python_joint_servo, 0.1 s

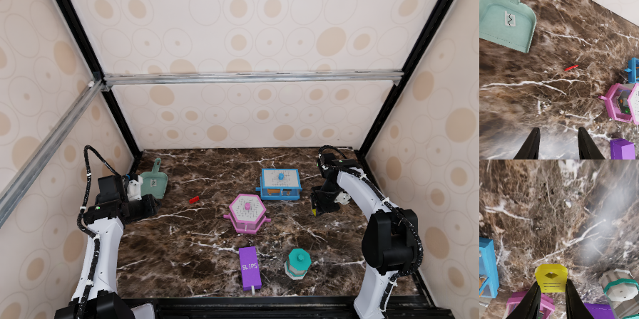R joints 8 111 95 -73 -6 84, 363 -236 109, -1 11 -99, -97 -25 -2, 25. L joints 19 72 63 -48 23 -4, 320 343 198, 60 -21 -77, 14 -92 36, 36. Camera -109 38 907, 67 2 -74, 2 -100 -1
right.servo_j([0.143, 1.929, 1.650, -1.276, -0.105, 1.458])
right.gripper.move(0.025)
left.servo_j([0.333, 1.259, 1.104, -0.836, 0.405, -0.063])
left.gripper.move(0.036)

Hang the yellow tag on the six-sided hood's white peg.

right.servo_j([0.264, 1.759, 1.511, -1.222, 0.054, 1.387])
right.gripper.move(0.018)
